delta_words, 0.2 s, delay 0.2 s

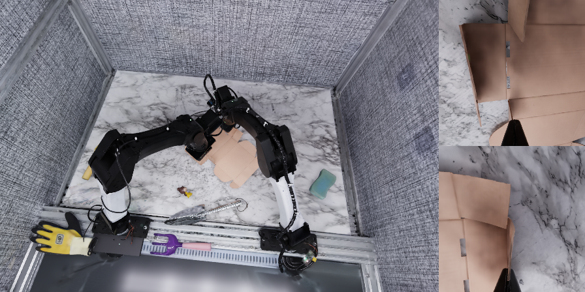R 57 879 574, 2 93 37, 66 -30 69, 1. L -46 848 415, 14 98 16, 67 -21 71, 0. Camera 915, 1 89 46, 100 -2 0

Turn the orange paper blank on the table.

R right 0 tipaway 0 close 1 L left 6 up 15 away 30 tipaway 4 cw 2 tipright 5
